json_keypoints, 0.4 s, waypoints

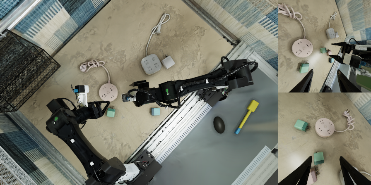R 287 33 112, 57 35 -74, 73 -64 25, 67. L 343 165 194, -16 -71 -69, -52 -53 67, 57. Camera 212 63 1011, 6 -6 -100, -73 -68 0
{"right": {"points": [218.5, -8.8, 201.5, 255.3, 61.1, 101.3, 318.3, 5.6, 123.3]}, "left": {"points": [361.5, 250.0, 276.4, 322.5, 144.2, 220.0, 362.9, 185.2, 168.3]}}

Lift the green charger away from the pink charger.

{"right": {"points": [248.0, -10.3, 183.6, 230.5, 39.2, 67.3, 303.1, -8.6, 68.5]}, "left": {"points": [360.2, 260.5, 284.6, 326.4, 150.2, 234.0, 362.3, 190.9, 179.6]}}
